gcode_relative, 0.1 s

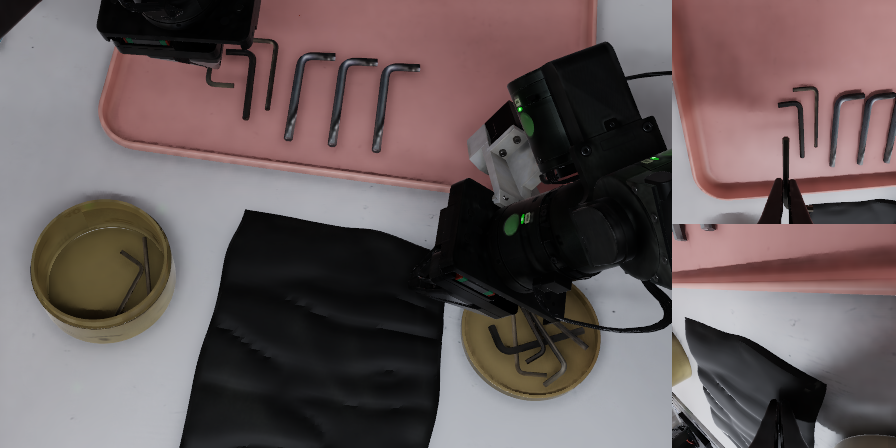R 292 -85 18, 10 57 -81, -16 -80 -58, 0. L 450 76 73, 16 -13 -98, -14 -98 11, 3. Camera 3 1 701, 44 -3 -90, -1 -100 3

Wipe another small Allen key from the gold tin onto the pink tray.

T1 G91 G1 X0.3 Y0.3 Z0.0
T2 G91 G1 X0.3 Y1.3 Z-3.5 A0.2 B0.2 C0.1 S0.0
